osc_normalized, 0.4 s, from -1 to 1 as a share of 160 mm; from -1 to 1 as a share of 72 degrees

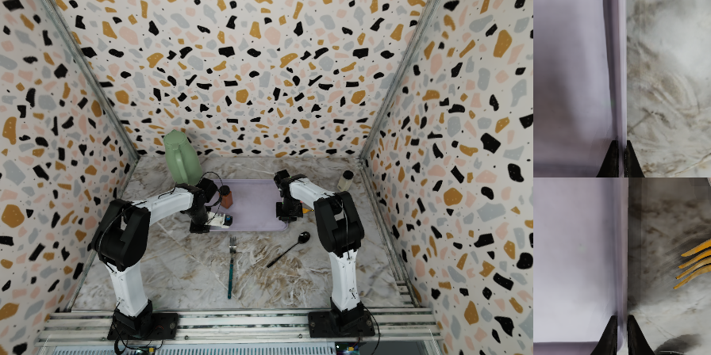R 366 -162 22, 1 1 -100, -1 -100 -1, 8. L 324 165 29, 3 0 -100, -100 0 -3, 7. Camera -123 -55 886, 64 -2 -77, -1 -100 2

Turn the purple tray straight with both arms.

[-0.001, -0.003, 0.003, -0.002, -0.001, 0.000, 0.93, 0.003, 0.000, 0.002, -0.005, 0.001, 0.002, 0.94]
